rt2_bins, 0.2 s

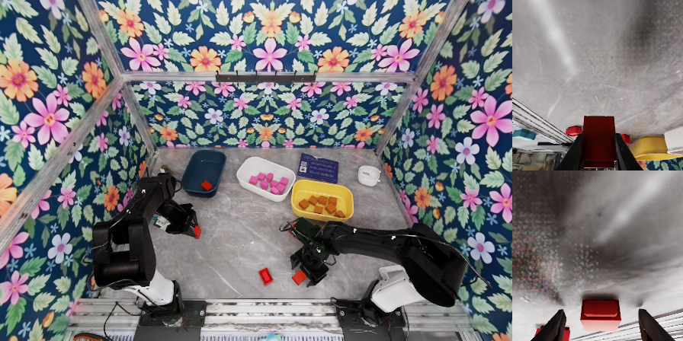R 113 -108 20, -19 25 -95, -79 -61 0, 68. L 237 266 104, -7 -40 -91, 99 -16 0, 31. Camera -152 50 875, 65 0 -76, 0 -100 0

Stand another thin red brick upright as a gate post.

0 128 128 128 128 128 128 77 128 128 128 128 128 128 255
